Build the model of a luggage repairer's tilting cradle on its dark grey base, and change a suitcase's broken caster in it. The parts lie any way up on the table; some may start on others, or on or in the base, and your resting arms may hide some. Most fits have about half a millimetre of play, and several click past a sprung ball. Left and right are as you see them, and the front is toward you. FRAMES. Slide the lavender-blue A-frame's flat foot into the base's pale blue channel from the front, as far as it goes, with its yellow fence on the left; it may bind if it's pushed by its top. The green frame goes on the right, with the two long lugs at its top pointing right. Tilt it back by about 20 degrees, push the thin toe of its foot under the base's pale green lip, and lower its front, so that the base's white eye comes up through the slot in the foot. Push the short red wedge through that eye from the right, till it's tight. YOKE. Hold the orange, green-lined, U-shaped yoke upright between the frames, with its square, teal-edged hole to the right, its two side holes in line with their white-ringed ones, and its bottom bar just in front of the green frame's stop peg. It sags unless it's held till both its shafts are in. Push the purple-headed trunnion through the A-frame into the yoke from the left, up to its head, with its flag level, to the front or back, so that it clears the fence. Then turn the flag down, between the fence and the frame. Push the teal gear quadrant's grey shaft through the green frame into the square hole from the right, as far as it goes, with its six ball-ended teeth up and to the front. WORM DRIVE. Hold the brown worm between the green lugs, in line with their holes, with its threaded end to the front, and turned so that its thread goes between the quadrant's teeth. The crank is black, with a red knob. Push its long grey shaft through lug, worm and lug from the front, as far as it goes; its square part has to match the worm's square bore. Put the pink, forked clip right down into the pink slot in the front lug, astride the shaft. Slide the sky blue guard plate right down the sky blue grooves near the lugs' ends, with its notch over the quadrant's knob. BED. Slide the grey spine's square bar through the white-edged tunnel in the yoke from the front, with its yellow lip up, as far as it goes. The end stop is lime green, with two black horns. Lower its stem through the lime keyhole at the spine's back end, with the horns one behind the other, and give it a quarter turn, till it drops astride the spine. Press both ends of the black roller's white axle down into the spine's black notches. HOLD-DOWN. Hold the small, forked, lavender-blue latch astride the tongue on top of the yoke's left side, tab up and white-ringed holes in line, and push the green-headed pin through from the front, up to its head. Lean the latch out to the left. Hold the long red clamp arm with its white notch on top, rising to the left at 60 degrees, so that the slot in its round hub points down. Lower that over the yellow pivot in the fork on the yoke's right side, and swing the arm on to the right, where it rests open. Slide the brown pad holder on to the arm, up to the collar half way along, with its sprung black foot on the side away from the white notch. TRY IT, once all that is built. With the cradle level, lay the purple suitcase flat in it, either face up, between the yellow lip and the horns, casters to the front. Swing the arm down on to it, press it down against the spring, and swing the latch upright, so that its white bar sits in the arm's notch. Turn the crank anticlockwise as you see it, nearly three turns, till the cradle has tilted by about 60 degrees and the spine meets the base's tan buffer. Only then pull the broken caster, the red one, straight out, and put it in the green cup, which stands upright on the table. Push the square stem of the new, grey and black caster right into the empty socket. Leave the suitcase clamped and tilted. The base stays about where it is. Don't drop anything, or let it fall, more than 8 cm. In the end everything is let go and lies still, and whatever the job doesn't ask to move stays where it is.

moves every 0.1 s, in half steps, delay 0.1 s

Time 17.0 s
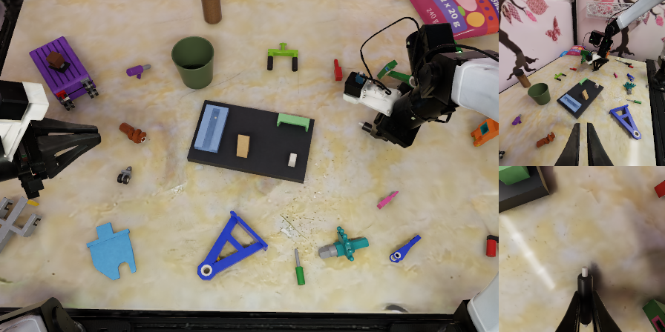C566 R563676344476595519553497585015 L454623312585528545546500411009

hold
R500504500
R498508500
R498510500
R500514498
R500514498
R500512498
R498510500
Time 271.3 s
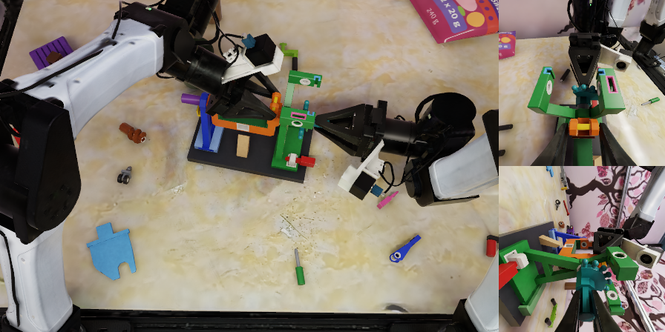C566 R531649331402499522502400504016 L514647336586548482480498402037

R486500500
R500500500
R500500500
hold
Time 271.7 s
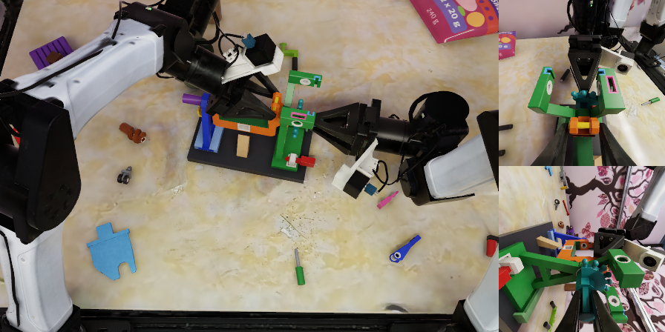C566 R529649332402499522502400504016 L514647336586548482480498402037

hold
R500498500500500502490
hold
R500500498
R500502498
R500502498501500504514
R500500498502500502510
R502500498502500502509
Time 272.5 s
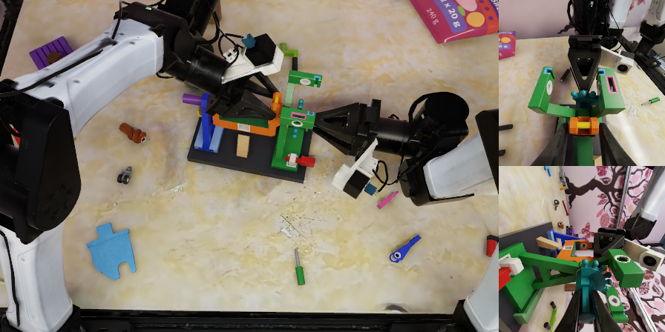C566 R528650331402499522502400505021 L514647336586548482480498402037

R506498501
R511496505
R511498505
R524500497 L486496498498500500500
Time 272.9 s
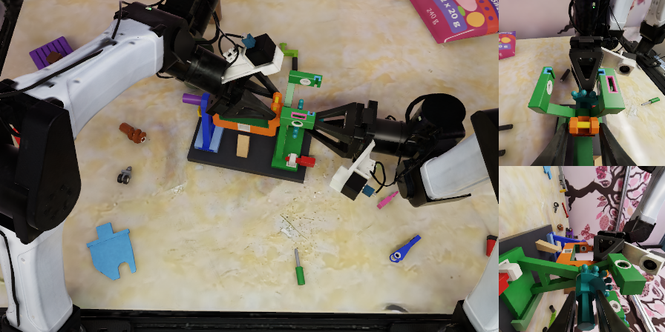C566 R527649331402498521503400504026 L514647336586548482480498402037

R537502489500498500500 L473490495496502501500
R537504487 L469490494
R532504486 L467486498
R526504485498498500500 L470486500
